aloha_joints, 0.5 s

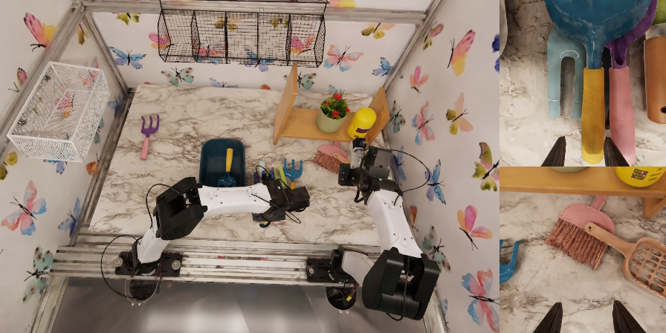R joints -10 64 41 -28 -7 -9, 301 -335 128, 63 2 -78, 2 -100 -1, 46. L joints -71 120 94 -62 -14 -76, 169 -68 51, 23 5 -97, 8 -100 -4, 36. Camera -126 -6 914, 48 0 -88, 3 -100 2
[-1.241, 2.103, 1.639, -1.077, -0.239, -1.327, 0.38, -0.181, 1.119, 0.724, -0.493, -0.123, -0.163, 0.49]

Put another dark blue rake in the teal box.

[-1.238, 2.131, 1.522, -0.908, -0.240, -1.337, 0.38, -0.181, 1.119, 0.724, -0.493, -0.123, -0.163, 0.50]
